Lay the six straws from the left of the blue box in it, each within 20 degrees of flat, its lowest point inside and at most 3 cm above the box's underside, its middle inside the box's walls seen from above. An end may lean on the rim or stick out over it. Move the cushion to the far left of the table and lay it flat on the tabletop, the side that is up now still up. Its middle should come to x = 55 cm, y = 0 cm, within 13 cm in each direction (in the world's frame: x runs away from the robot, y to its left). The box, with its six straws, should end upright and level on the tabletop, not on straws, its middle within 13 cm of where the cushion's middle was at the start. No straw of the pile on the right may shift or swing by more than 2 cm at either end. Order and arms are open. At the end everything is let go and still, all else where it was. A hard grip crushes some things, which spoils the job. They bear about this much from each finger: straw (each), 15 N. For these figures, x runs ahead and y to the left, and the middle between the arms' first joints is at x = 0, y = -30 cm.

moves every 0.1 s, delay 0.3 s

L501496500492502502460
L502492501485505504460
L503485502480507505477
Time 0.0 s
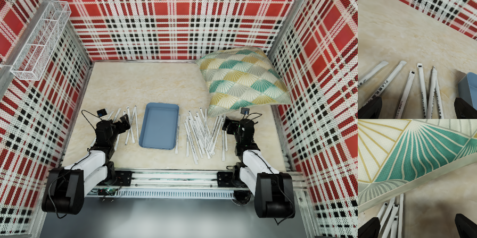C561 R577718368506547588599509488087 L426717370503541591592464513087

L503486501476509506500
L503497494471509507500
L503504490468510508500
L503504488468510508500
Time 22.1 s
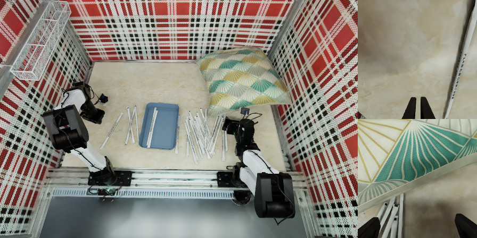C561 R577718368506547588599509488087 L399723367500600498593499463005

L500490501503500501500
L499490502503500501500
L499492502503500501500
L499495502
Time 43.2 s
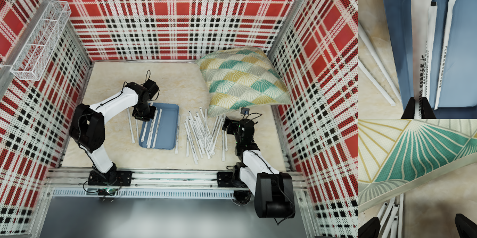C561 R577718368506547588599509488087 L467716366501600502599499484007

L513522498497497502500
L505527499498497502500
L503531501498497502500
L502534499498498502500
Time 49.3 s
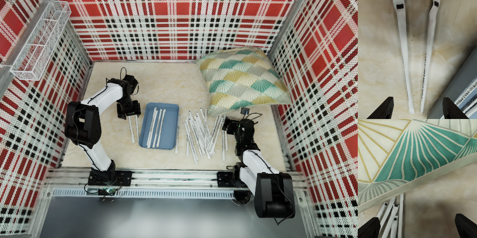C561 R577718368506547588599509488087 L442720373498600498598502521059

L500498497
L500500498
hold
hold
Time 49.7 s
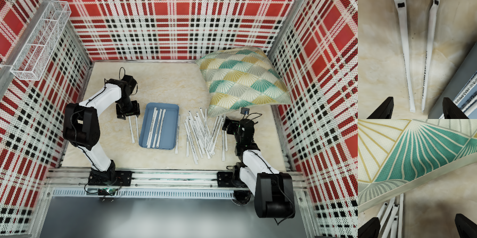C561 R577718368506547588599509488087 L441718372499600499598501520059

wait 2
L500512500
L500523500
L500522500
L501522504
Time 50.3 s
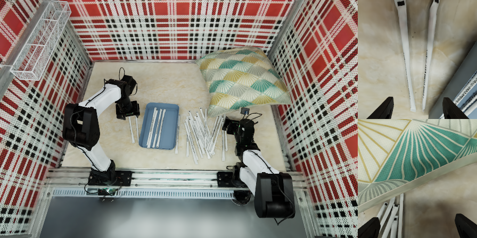C561 R577718368506547588599509488087 L441719372500600499598500519059

L501521506
L501524505
L500524503499499501500
L500519503
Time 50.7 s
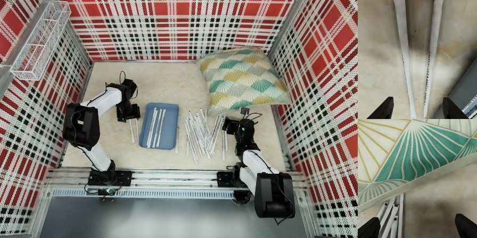C561 R577718368506547588599509488087 L441724371500600500598500519059

L500517502
L501516502
L500518501
L500518500
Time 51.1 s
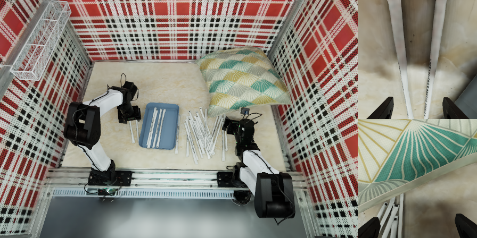C561 R577718368506547588599509488087 L441728372501600501598499519059

L500518500
L500515500
L500512499
L500510499
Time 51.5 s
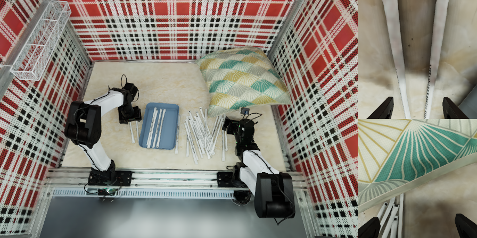C561 R577718368506547588599509488087 L441731372501600501598499519059

L500510498497499501500
L499509498497499501500
L499509498497499501500
L499508498
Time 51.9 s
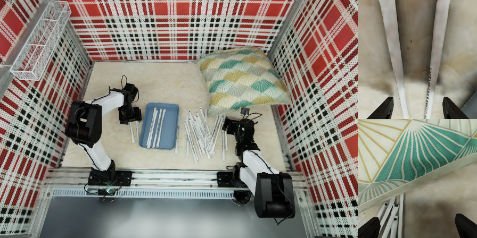C561 R577718368506547588599509488087 L441732372501600502598499519059

L500505499
hold
hold
hold
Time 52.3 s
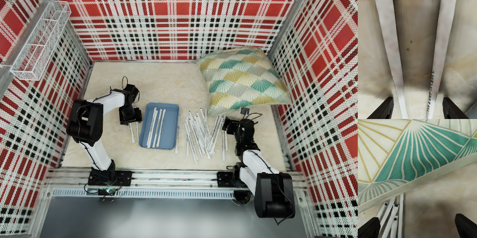C561 R577718368506547588599509488087 L441734372500600499598500519059

L500500500500500500460
L500500500500500500460
L500501499500500500470
L500501499500500500491
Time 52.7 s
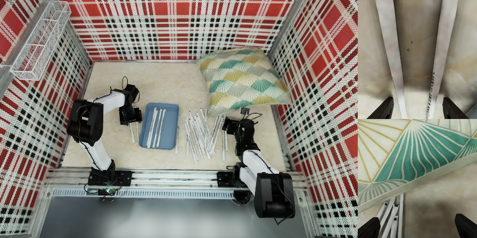C561 R577718368506547588599509488087 L441734372500600500598500520042

L500500499500500500495
hold
hold
hold
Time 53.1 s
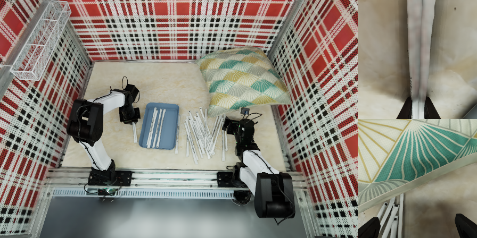C561 R577718368506547588599509488087 L441734372500600500598500520013

L500486499
L500471499
L500457499
L501445502
L501453503
L500468499
L499483495
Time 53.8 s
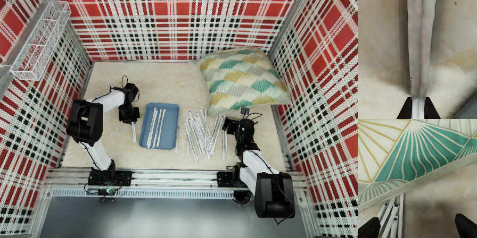C561 R577718368506547588599509488087 L441728372499600498598501520013

L500487497
L501487500
L501487502
L501488504
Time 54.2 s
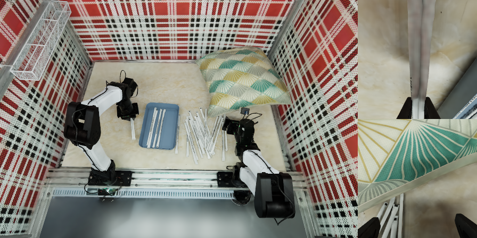C561 R577718368506547588599509488087 L441723371499600498598501520013

L501489505
L501494503
L501498501
hold
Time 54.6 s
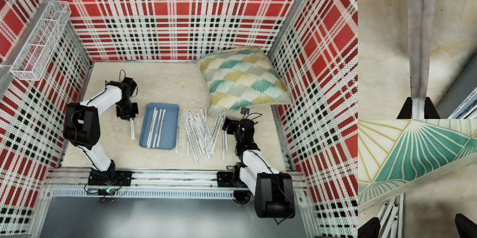C561 R577718368506547588599509488087 L441720372500600499598501520013

hold
L515499498500504500500
L530497495500507500500
L540496494499509500500
L543497493499509500500
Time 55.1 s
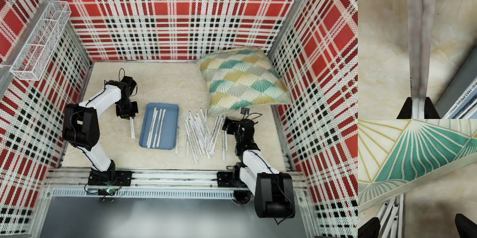C561 R577718368506547588599509488087 L441720372500600500598500520013

L541500493498507501500
L538505491497506501500
L539509490496506502500
L539510490497507502500
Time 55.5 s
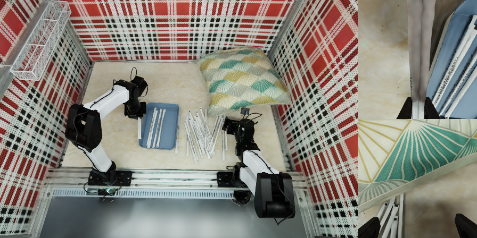C561 R577718368506547588599509488087 L456716370501600502600499508013

L539510492497507502500
L539510492497507502500
L539510493497507502500
L535518493497506503500
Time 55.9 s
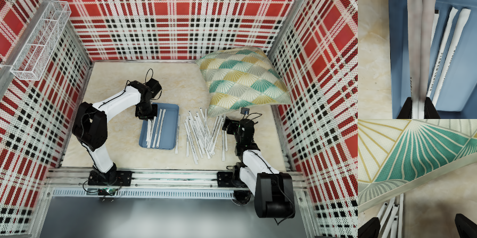C561 R577718368506547588599509488087 L470716366501600502600499497013

L529525493497505503500
L518526495498503503500
L510528499
L505527502
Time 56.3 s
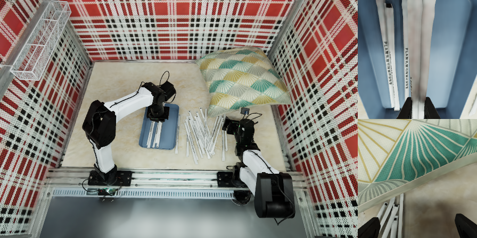C561 R577718368506547588599509488087 L482718364501600501599499488013

L502530501
L499532499498500503500
L499530499498500503500
L499527499498500502500
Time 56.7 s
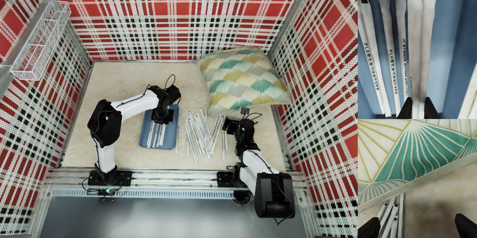C561 R577718368506547588599509488087 L485722364502600501599498487013

L499525498
L498525498498500503500
L498526498498500503500
L498525497498500503500
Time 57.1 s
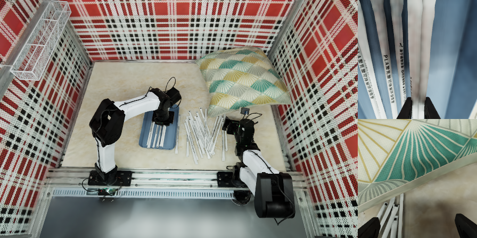C561 R577718368506547588599509488087 L485726364502600501599498488013

L497522496498500503500
L497519497498500503500
L497517497498500503500
L497517496498500503500
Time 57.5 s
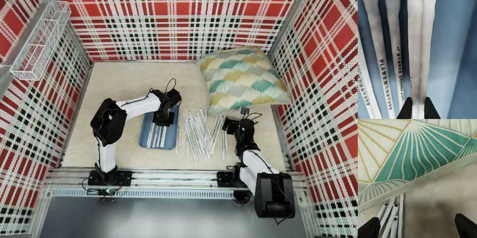C561 R577718368506547588599509488087 L486728364502600501599498488013

L496517496497500503509
L496515496498500503509
L498509498499500502506
L499502500
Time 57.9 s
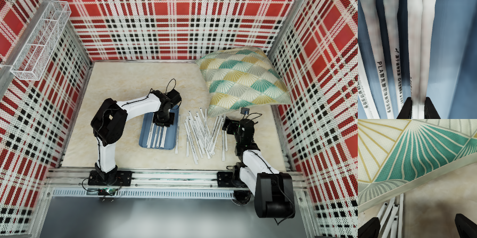C561 R577718368506547588599509488087 L485730364501600500599499488016

hold
hold
hold
hold
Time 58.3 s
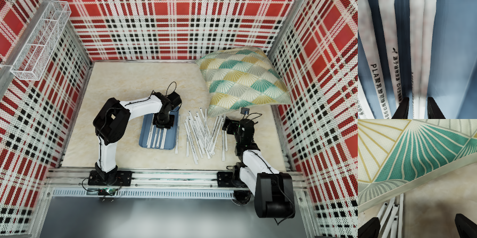C561 R577718368506547588599509488087 L485733363500600499599500488021

hold
hold
R506479500498500500460 L500478500
R513458500495500499460 L500456500
R517439501494500499460 L495445500
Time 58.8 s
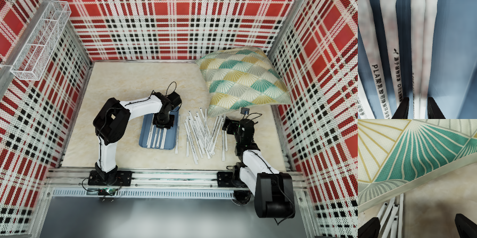C561 R577718368506547588599509488087 L485732363499600500599501488021

R516438498490499499460 L489441499
R513463492484497500461 L477454494503499500500
R513479490482496501482 L470466492504499500500
R512487491482496501500 L466476494505498500500
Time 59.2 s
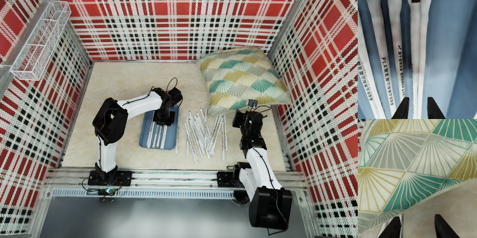C561 R583695371510542590599508485018 L485722364499600500599501488021

R511489496484496501500 L459484494505498501500
R510487500488495501500 L456487496507498501500
R511489502491496501500 L455488497508499500500
R518490508492496501500 L456487500510499499500
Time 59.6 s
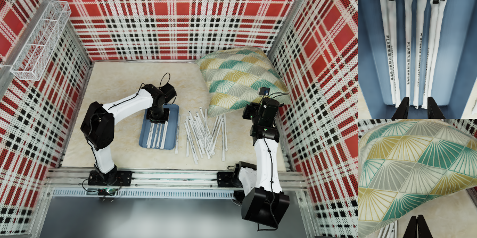C561 R589686371511555583598506483000 L476715362499600503600501491021

R524490514492496500500 L458486502511499498500
R528490518492496500500 L459488502511500498500
R528492520493496500500 L459488501511500498500
R528495521494495500500 L458489500511500499500
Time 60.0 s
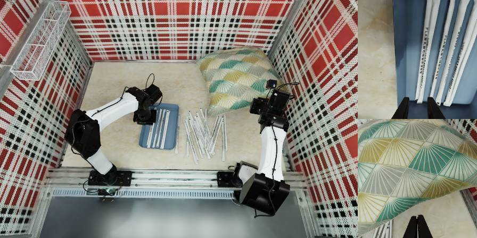C561 R597682374511562578598506482000 L461713360498600509600503496021

R528497521494495500500 L459489500511501499500
R529499522494496501500 L459489499511501500540
R529498522494496501500 L459490498511501500540
R530498522495496501500 L460490498511501500540
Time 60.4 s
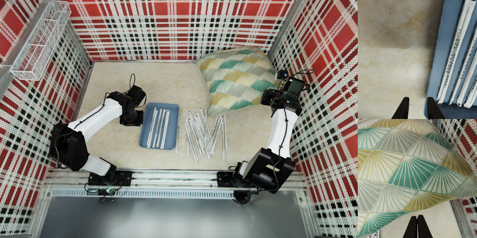C561 R609680381511567574598504482000 L446711358498599516600502501021

R530499522494497501500 L460490497511502500527
R529500523494497501500 L461490496510502500518
R528501523493497501500 L462490496510503499505
R525506525493497501500 L468491496509504499500
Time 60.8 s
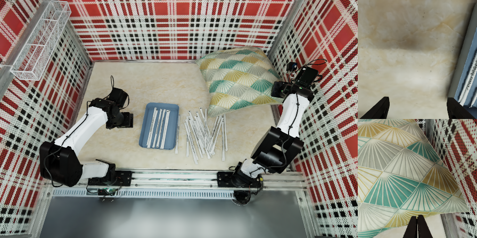C561 R621679389511570570598503482000 L432709357496597524600502507082

R522510526492497502500 L474492497509505499500
R519513525492498502500 L481493499509506499500
R512512516493499502500 L489494502508506499500
R507513513493499502500 L497494504506507499500
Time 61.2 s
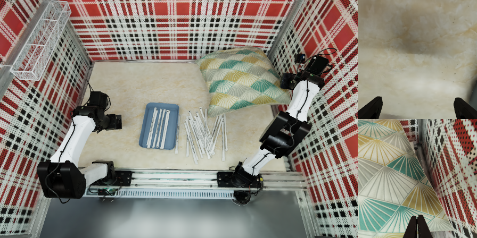C561 R631678400511573567599501484000 L418707354494595530599502512086

R502513512494499501500 L502495506505507499500
R503512514495499501500 L503495506505505498500
R500514512495499501500 L503495506505504498500
R498513511495499501500 L502495506505503498500
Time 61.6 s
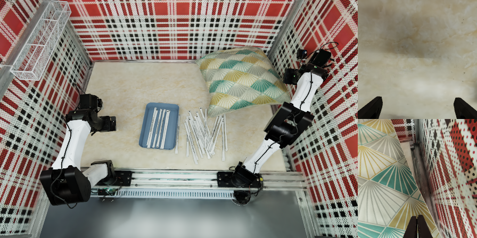C561 R637680406510576565599501484000 L415707353495595532600502509086

R498511510495499501500 L502495506505503499500
R498509509496499501500 L502495505504502499500
R499510508496500502500 L502496503503501499500
R498511507495500502500 L501498502
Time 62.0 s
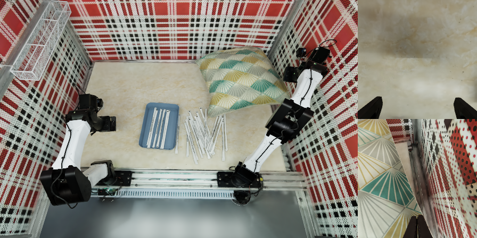C561 R638683410510577563599500484000 L415707354497594533600501508086

R498511507496500502500
R496510504496499502500
R495509501496499502500
R496507500497500502500
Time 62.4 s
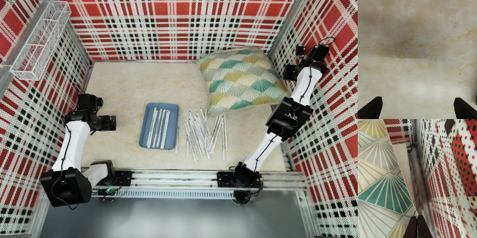C561 R639684413511578562599499484000 L415706354498593536600500506086

R496506501497500502500
R496507501497499502500
R496507501497499502500
R496507500
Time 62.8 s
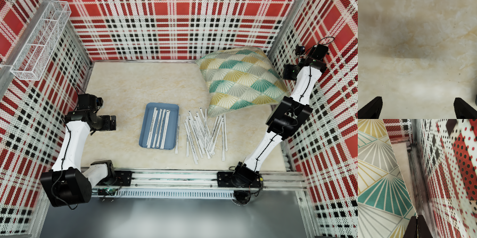C561 R639684413511578561599499484000 L415706354498593536600500506086

R497505499
R498502499
hold
hold
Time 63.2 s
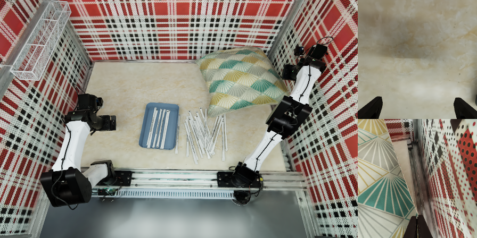C561 R638686413509580559599500485000 L415706354498593536600500506086

hold
R500509503
R500519506
R500528508
R500534508
R500533509
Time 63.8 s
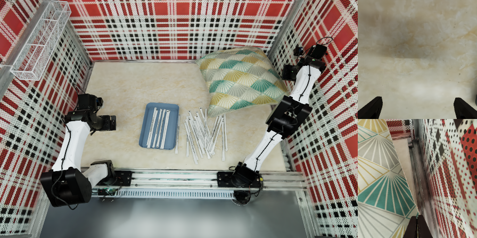C561 R638687413509580559599500485000 L415706354498593536600500506086

R499532510
R491523508502499499500
R483514506503498499500
R476506504503496499500
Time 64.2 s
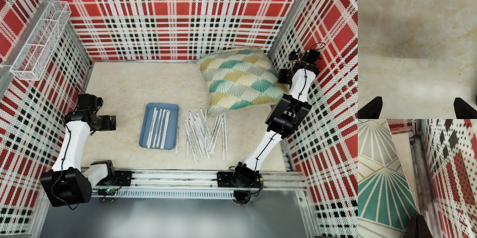C561 R637696415507581558599501486000 L415706354498593536600500506086

R467501501502494500500
R457494500503492500500
R451491500503492500500
R449492499503492500500
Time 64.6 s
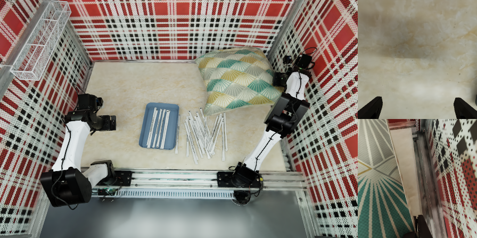C561 R632703417506581558599500489000 L415706354498593536600500506086

R449493500503492501500
R451494499503492501500
R453495498503492501500
R453495498504492501500
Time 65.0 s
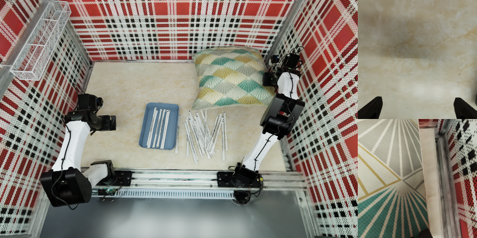C561 R617702418500580560600500499000 L415706354498593536600500506086

R451495499504492501500
R451495500503492501500
R451496501504494501500
R451496500504495502500
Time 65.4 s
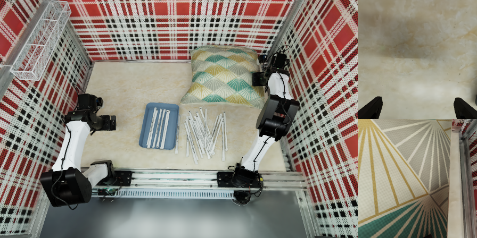C561 R603702419495579561600500509000 L415706354498593536600500506086

R452496499504496502500
R452496500504496502500
R452496501505497502500
R453497500505497502500
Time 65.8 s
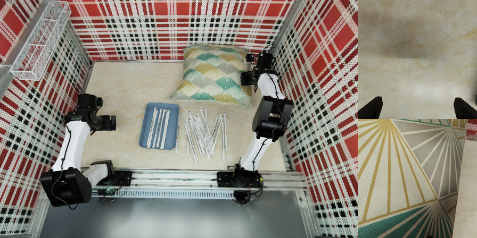C561 R588702421490578562599500516000 L415706354498593536600500506086

R453497500505497502500
R453497501505497502500
R454497501505497502500
R454498501505497502500
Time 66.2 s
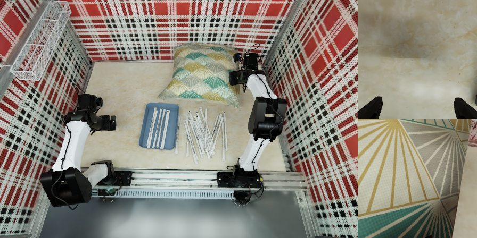C561 R573702423486575564598500521000 L415706354498593536600500506086

R454499501504497502500
R456499503505497502500
R455500505505497503500
R455501507505498503500
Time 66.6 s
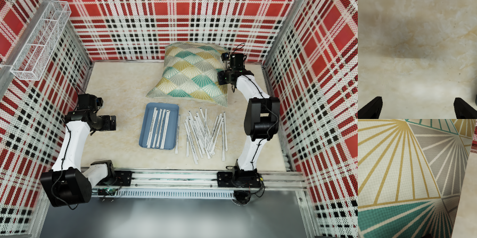C561 R558701424483573566597499526000 L415706354498593536600500506086

R455500509505498503500
R453500509505497503500
R452500509505497503500
R453500508505497503500
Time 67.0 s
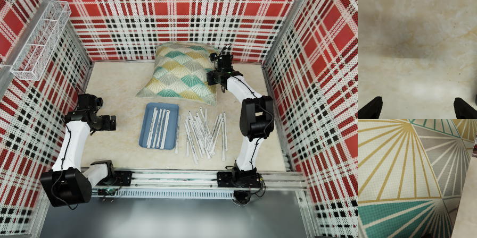C561 R544701425479571568595499530000 L415706354498593536600500506086

R454500509505497503500
R454500510506496503500
R454500510506496503500
R453499511506496504500
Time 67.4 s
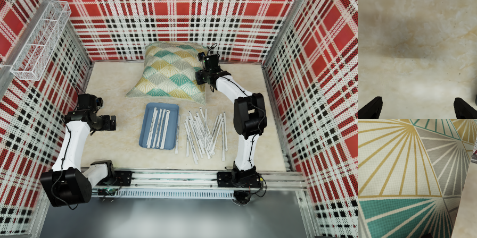C561 R529701428475568569594499535000 L415706354498593536600500506086

R453497512507496505500
R453495513508496505500
R453492513509496506500
R452493512508495506500
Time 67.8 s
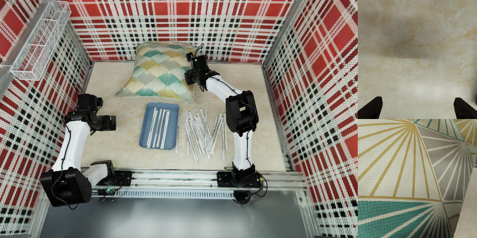C561 R515704430470566569591499540000 L415706354498593536600500506086

R451493512508495506500
R450492512508495506500
R450491511508495506500
R451491510508495506500
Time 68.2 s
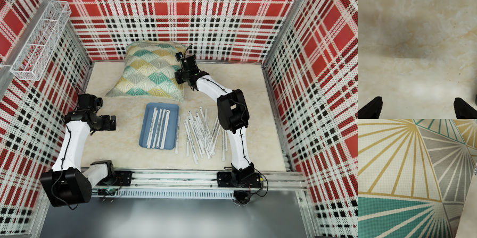C561 R501704434464561571589499545000 L415706354498593536600500506086

R454491510508495506500
R459492509507496506500
R466492508506496505500
R477492505505498504500
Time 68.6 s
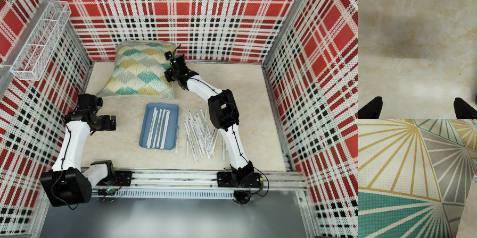C561 R488704437459557572587499550000 L415706354498593536600500506086

R481493503504498504500
R483494502503498503500
R482495503503498503500
R482495502503498503500
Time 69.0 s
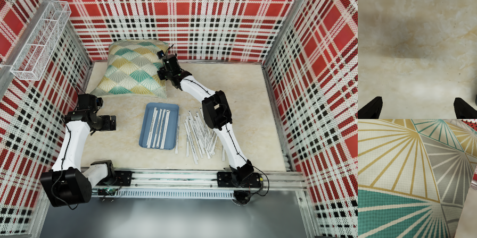C561 R479704439455552572585499553000 L415706354498593536600500506086

R483496500503498503500
R484497500503498503500
R484497500502498503500
R484497501502498503500
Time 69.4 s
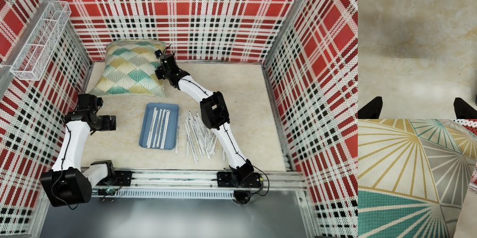C561 R475703441454550573584499554000 L415706354498593536600500506086

R486497499502498502500
R490498498
R492498497
R493499498
